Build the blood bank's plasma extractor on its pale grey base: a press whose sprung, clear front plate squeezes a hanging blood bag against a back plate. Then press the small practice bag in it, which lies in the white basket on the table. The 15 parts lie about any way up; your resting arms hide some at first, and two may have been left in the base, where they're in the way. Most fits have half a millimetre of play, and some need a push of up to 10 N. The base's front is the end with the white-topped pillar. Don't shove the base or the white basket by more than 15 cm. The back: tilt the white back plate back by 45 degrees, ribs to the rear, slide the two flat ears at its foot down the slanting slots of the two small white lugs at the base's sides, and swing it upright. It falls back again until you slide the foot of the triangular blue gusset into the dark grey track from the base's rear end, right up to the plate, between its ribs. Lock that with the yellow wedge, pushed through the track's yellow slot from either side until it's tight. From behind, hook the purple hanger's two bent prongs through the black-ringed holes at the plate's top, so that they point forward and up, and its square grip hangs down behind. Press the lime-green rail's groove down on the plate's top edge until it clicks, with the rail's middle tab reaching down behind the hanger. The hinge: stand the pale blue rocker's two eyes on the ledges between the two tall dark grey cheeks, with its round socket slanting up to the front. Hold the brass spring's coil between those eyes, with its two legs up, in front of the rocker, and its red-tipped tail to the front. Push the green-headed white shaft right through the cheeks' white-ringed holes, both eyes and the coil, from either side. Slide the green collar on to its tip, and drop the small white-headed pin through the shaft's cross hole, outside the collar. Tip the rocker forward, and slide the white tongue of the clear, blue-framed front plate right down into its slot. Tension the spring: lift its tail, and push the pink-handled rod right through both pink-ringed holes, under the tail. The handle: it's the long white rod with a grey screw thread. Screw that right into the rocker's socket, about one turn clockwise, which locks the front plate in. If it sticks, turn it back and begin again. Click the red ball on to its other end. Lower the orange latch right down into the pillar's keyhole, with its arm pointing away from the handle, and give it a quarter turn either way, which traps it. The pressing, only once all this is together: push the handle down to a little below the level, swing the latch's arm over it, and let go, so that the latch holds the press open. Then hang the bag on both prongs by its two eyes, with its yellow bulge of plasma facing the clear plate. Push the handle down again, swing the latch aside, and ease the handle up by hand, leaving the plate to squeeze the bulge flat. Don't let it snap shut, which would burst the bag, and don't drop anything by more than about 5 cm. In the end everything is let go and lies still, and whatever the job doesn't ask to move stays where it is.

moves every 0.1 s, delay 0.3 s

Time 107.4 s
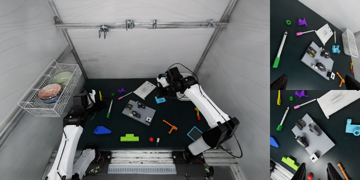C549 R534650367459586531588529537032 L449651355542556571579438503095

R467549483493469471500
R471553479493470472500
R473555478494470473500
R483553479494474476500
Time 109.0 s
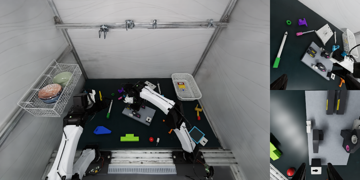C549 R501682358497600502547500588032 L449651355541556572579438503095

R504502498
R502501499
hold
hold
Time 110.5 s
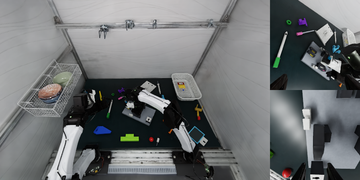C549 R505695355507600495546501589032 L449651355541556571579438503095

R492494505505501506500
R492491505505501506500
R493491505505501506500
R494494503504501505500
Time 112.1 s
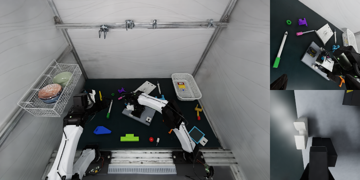C549 R504704356505600497546500589014 L449651355541556571579438503095

R495485503503501504490
R495486503503501504490
R495486503503501504490
R496486503503501503490
R496487503503500503490
R497487504503500503490
R497488505503499502490
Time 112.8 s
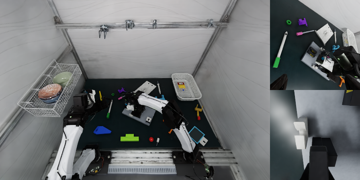C549 R504704356504600497546500589014 L449651355541556571579438503095

R499490506504499501490
R499491508505498501490
R500492509505498500490
R500493509505498500490
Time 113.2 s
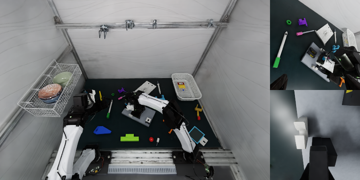C549 R503703354502600495548504588014 L449651355541556571579438503095

R500495509505499500490
R501497508504499499490
R500498507504499499490
R499498507503499500490
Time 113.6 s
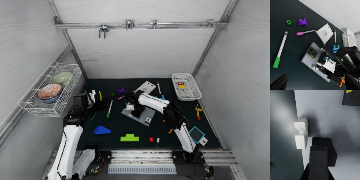C549 R503702354501600496548503588014 L449651355541556571579438503095

R499498505
R498498504
R498499503
R498498503
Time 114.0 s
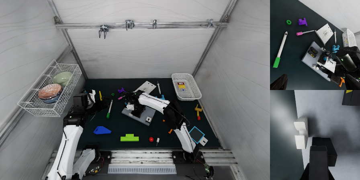C549 R503701355502600498547501589014 L449652355541556571579438503095

R498499502
R498500502
R499501501
R507501493500496500490
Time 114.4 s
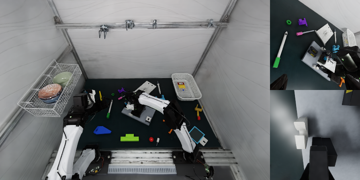C549 R503701356502600499546500589014 L449652355541556571579438503095

R513501486500490500490
R519502481500486500490
R522503478499485498490
R518507481498487498490
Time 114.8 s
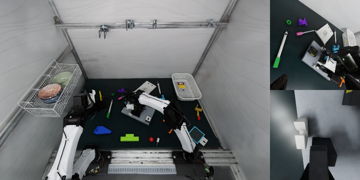C549 R503700356501600500545500590014 L449652355541556571579438503095

R513511485498488498490
R509513487498488499490
R507514488499489499490
R506513488499490500490
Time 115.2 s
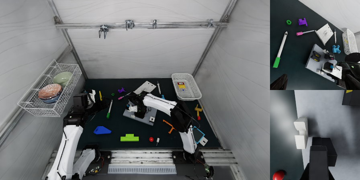C549 R509697351501600500533499594014 L449652355541556571579438503095

R503512491499493500490
R503512491498491500490
R503512491498490500490
R505513489498488500490
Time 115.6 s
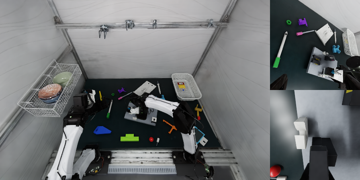C549 R512698348502600501524499597014 L449652355541556571579438503095

R504513489497491500490
R502514491497494500490
R499514493497496500490
R499514494497498500490
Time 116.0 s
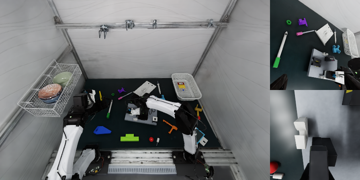C549 R513697347501600502517498598014 L449652355541556571579438503095

R498514494497498500490
R498514494497499500490
R498513494
R498511495
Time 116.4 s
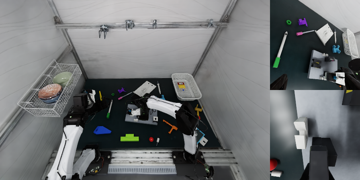C549 R514697347502600501513498599014 L449652355541556571579438503095

R498508496
R497505498
R497504498
R498504498
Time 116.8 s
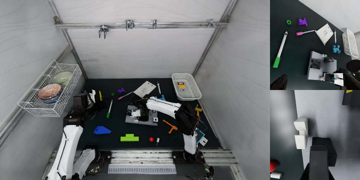C549 R514699346502600501512499599014 L449652355541556571579438503095

R499504498
R500504498
R501504499
R501504499
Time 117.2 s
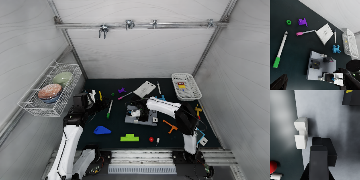C549 R513699346501600501512499599014 L449652355541556571579438503095

R501504499
R501502500500500500490
R500500500
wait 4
R500499500500500500518
R500499500500500500518
R500500499499500500515
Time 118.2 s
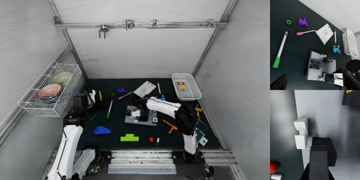C549 R513699345500600500512500599014 L449652355541556571579438503095

R509514493495500495500
R518532483488500489500
R520536480486500488500
R518522481488500489500
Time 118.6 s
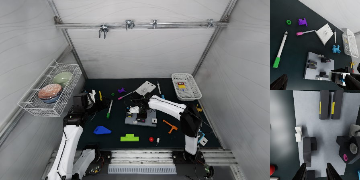C549 R508691350491599511512490599030 L449652355541556571579438503095

R513501485491500493500
R508488487493500495500
R503475491495500498500
R500468494497500500500
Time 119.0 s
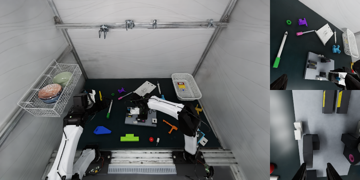C549 R511694348497600507512493599030 L449652355541556571579438503095

R501467493496500500500
R503478492496500499500
R503486492496500499500
R503495492496500499500
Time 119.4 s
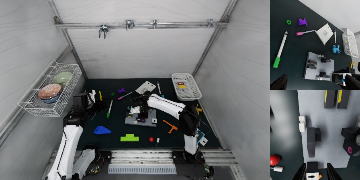C549 R512688348499600505511495599030 L449652355541556571579438503095

R502496493497500500500
R499496495
R499496496
R499496497
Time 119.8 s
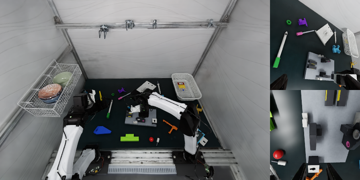C549 R513685347500600504511496599030 L449652355541556571579438503095

R498496498
R498497499
R499498500
hold
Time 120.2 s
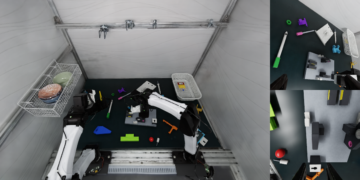C549 R513684346500600502511498599030 L449652355541556571579438503095

hold
R505487503501505503500 L507503506503506505461
R510475506501510505500 L513506512505511510461
R520464513502520511500 L526512532510518517481
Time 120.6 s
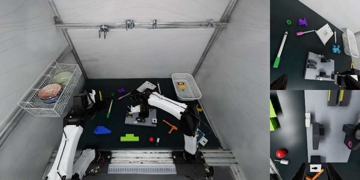C549 R513684346500600502511499599030 L449652355541556571579438503095

R528457517504528515500 L534515550514523522500
R534460517504533518500 L539519565516523523500
R535469513502534518500 L539515571520521522500
R532478512501534519500 L541506572523519518500
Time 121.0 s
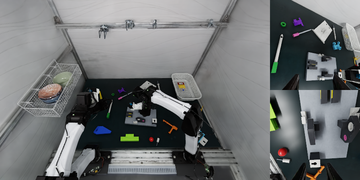C549 R516678348494600503523498597030 L455654358546557568583446489056

R529482513502535520500 L544496575526517515500
R528482513503535521500 L546500574524515513500
R527481513504534522500 L547508571521514512500
R527481512505534523500 L547515566519512510500
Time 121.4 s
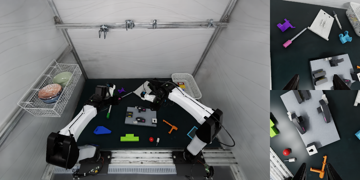C549 R530666352480597511555502583030 L469667376550563560587464465056

R528482511505534524500 L547519564518511509500
R528483510506533525500 L548525560516510508500
R527483510507532525500 L549528558515509507500
R527484508507532526500 L547532554514508505500
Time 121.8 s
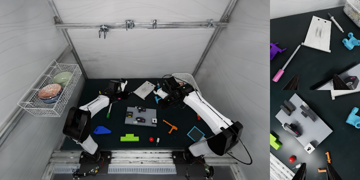C549 R540661353469592523578511562030 L483674394552560560583479449056

R527484507508531526500 L546534550513507505500
R527485506509530527500 L539531544511505503500
R526486505510529526500 L534526539509504503500
R521488505510525524500 L525517530507502501500
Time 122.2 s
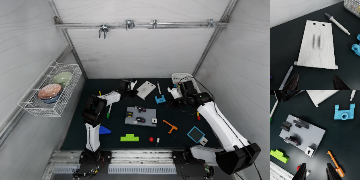C549 R552657353461583540591527532030 L499688410554558560578491438056

R517488506510521521500 L520511525506501501500
R512490508509515517500 L512506516504500500500
R509491508508512513500 L508503511503500500500
R504493509506507509500 L504502506
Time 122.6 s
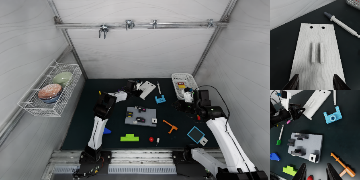C549 R563655350459570558588547505030 L511699421556557561575497434056

R501494509505503505500 L504502506
R501495510505502503500 L503503506
R501497509505501501500 L503503506
R501497509505501501500 L503503504
